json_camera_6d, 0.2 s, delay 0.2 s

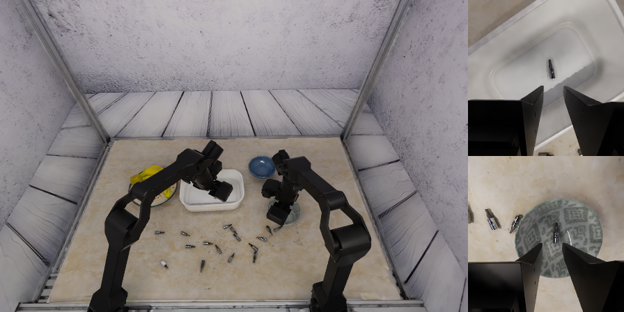R 178 191 905, 0 65 76, 52 -65 56, 26. L -86 131 959, 15 48 86, 86 37 -36, 26. Camera 885, -1 -65 -76
{"right": {"position": [0.178, 0.191, 0.905], "rotation": [-0.852, -0.394, 0.345, 0.523, -0.646, 0.556], "gripper": 0.026}, "left": {"position": [-0.086, 0.131, 0.959], "rotation": [0.488, -0.797, 0.355, 0.859, 0.366, -0.357], "gripper": 0.026}}

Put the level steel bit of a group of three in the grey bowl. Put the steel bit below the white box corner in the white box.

{"right": {"position": [0.111, 0.226, 0.844], "rotation": [-0.808, -0.439, 0.392, 0.589, -0.603, 0.538], "gripper": 0.026}, "left": {"position": [-0.138, 0.176, 0.894], "rotation": [0.962, -0.261, 0.075, 0.254, 0.761, -0.597], "gripper": 0.026}}
